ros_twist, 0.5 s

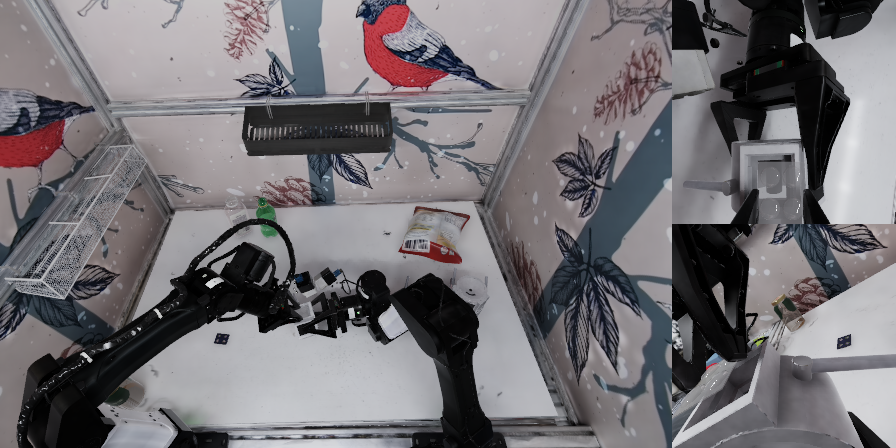R 256 34 125, -26 97 0, 78 21 -59, 78. L 246 53 184, 15 -58 -80, -97 -26 1, 27. Camera -97 -62 895, 65 2 -76, 0 -100 -3

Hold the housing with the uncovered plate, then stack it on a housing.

right_twist: {linear: {x: 0.000, y: 0.000, z: 0.000}, angular: {x: 0.00, y: 0.00, z: 0.00}}
right_gripper: {position: 0.066}
left_twist: {linear: {x: -0.001, y: 0.000, z: -0.006}, angular: {x: 0.01, y: 0.00, z: 0.01}}
left_gripper: {position: 0.023}
